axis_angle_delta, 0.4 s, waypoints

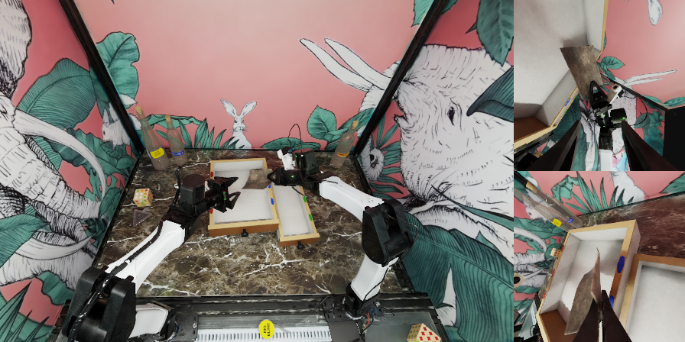R 451 -74 170, 51 65 -56, 31 -75 -59, 2. L 365 67 235, 61 -73 -29, 49 6 87, 55. Camera -96 69 869, 64 -10 -77, -10 -99 5

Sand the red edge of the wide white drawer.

right position: -2.5 2.7 5.6; rotation: 0.86 -0.26 -0.43 11.6; gripper: 0.0
left rotation: 0.79 0.03 0.61 0.1; gripper: 5.5
